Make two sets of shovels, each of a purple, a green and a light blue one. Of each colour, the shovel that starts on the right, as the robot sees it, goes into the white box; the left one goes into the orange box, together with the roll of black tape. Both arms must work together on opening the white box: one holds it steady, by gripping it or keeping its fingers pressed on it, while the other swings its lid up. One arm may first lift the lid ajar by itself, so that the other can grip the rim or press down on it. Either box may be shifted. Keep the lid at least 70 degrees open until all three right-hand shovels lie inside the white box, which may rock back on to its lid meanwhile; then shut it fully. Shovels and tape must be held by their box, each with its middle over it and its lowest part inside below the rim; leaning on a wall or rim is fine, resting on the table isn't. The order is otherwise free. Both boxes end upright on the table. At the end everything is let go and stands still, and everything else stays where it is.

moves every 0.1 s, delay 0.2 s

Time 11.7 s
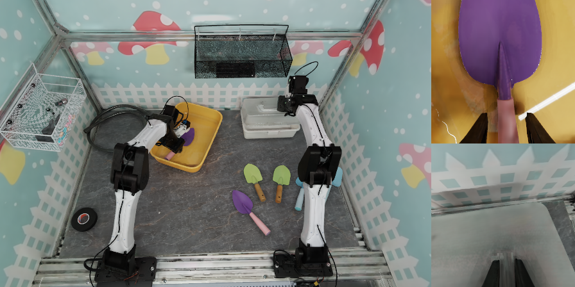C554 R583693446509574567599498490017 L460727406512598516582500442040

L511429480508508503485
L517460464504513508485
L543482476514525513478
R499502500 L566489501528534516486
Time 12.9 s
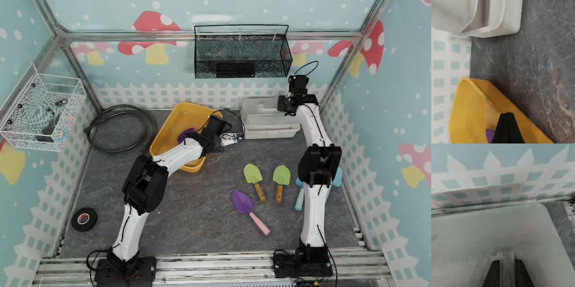C554 R583693446508574567600497490017 L516706410534564569504572431000

L554487521536525506500
L547475515530520502500
L531464511522513498500
L519462510516507495500
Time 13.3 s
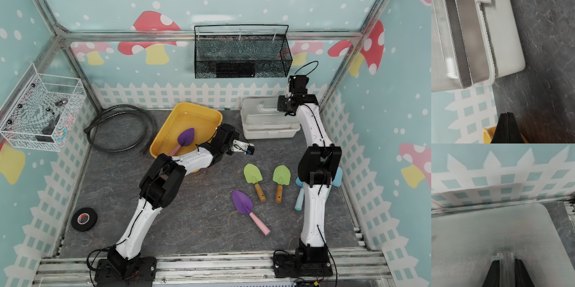C554 R583693446508574567600497491017 L531714416548549573477587457000

L510470508511503495500
L506479506507501495500
L505482505506500496500
L505483505505500496500
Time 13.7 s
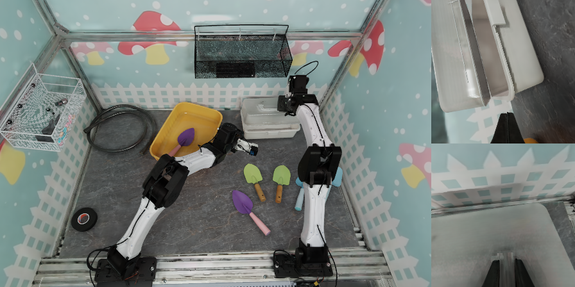C554 R583693446508574567600497491017 L534709418553541574476591467000

L504486504504500496500
L503489503503500497500
L502495501
hold
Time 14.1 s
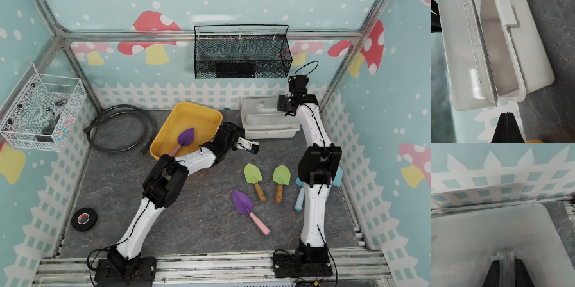C554 R583693446508574567600497491017 L535705419554536576478593471000

hold
hold
hold
hold
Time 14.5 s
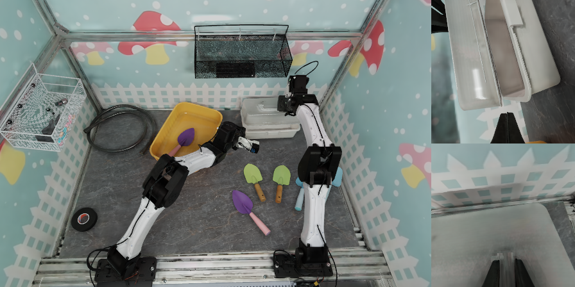C554 R583693446508574567600497491017 L535704419554535576479594472000

L503503502
L507504504
L510507506
L511513506
L510518507497499502500
L509520508496499502500
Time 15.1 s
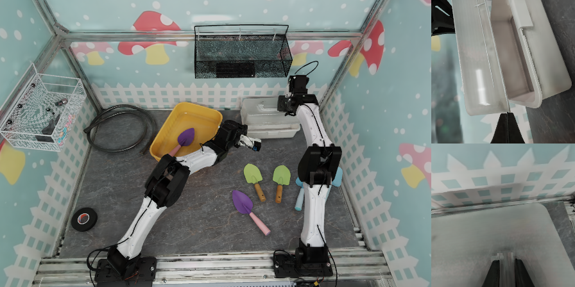C554 R583693446508574567600497491017 L539703422556532577481595475000

L507521509496499503500
L506520510496499503500
R498501500 L504521509496499502514
R494501500 L502523508496498502506
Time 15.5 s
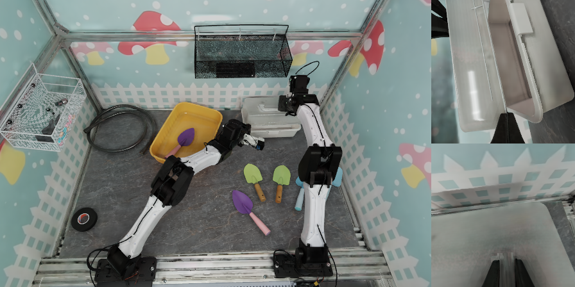C554 R585692446510574567599497489017 L543706425556532576480595475000

R491501500500497501490 L499523505497498502505
R490502499499497501490 L498521503497498501500
R491502499499497501490 L496518502497498502500
R492501500 L497514502497498501500
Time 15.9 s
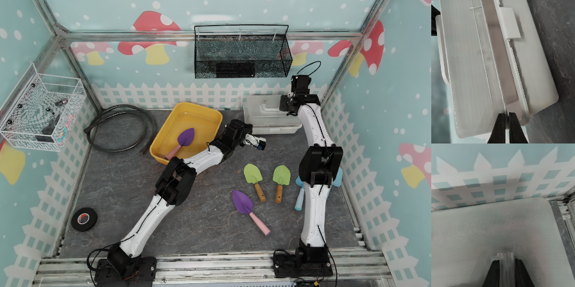C554 R586692446511574567599496488017 L544710426556533576480594474006

R494501500 L496510502
R497501499 L496507502
L496506502
R504500499 L495506502
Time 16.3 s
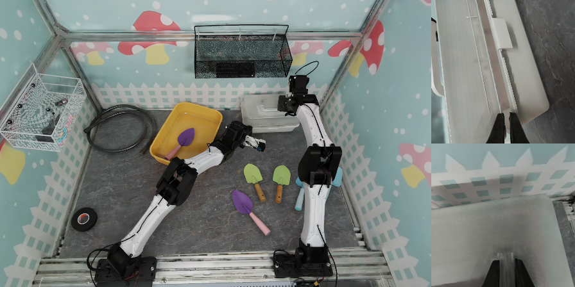C554 R583693446508574567600498491017 L545712426556534575479594473006

R505500499 L496506502
R506500500 L497506501
R505500500 L498505500
R505500500 L498504501
